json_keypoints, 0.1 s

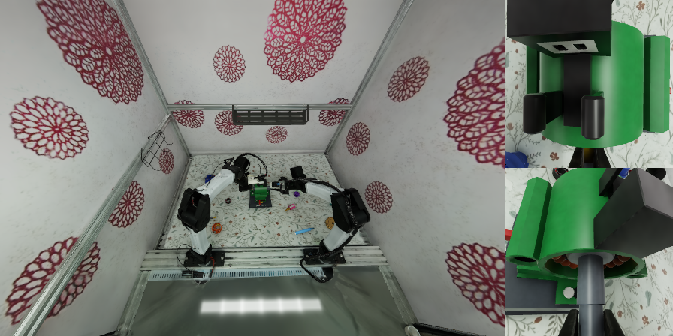R 356 -71 107, 24 78 -58, 90 4 42, 18. L 348 66 130, 17 -42 -89, -98 -4 -18, 8. Camera -137 65 878, 65 -1 -76, -2 -100 0
{"right": {"points": [326.9, -164.0, 177.2, 338.6, -71.6, 99.2, 372.8, -70.1, 115.3]}, "left": {"points": [327.5, 117.1, 237.2, 334.7, 65.9, 127.9, 362.2, 66.9, 132.9]}}

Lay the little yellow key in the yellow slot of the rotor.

{"right": {"points": [326.9, -164.0, 177.2, 346.6, -71.3, 103.0, 364.7, -70.5, 111.5]}, "left": {"points": [328.4, 116.2, 235.2, 338.8, 65.9, 126.2, 358.5, 66.7, 129.6]}}
